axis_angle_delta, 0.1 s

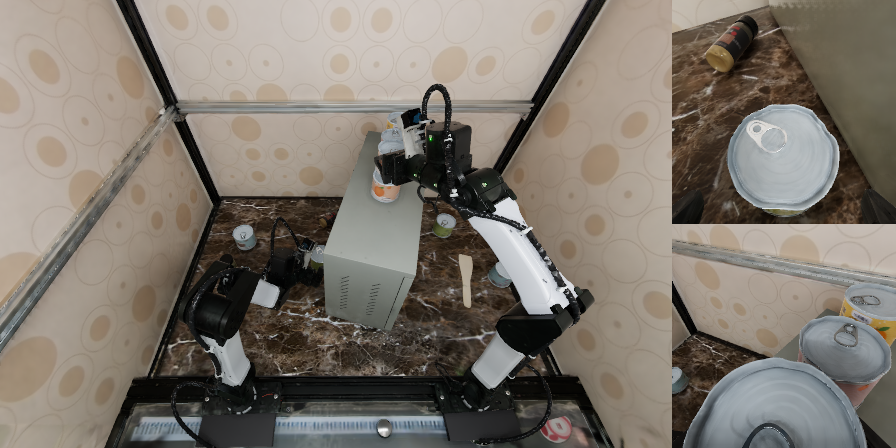R 425 -77 470, 87 37 -34, 39 -92 0, 74. L 389 132 65, 73 -48 -49, -55 -84 0, 92. Camera -127 69 872, 65 -2 -76, -1 -100 1

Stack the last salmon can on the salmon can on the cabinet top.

right position: 0.1 0.1 -1.3; rotation: -0.52 0.85 0.00 2.0; gripper: 6.1
left position: 2.4 -1.3 -1.0; rotation: 0.68 0.73 -0.08 0.4; gripper: 9.2
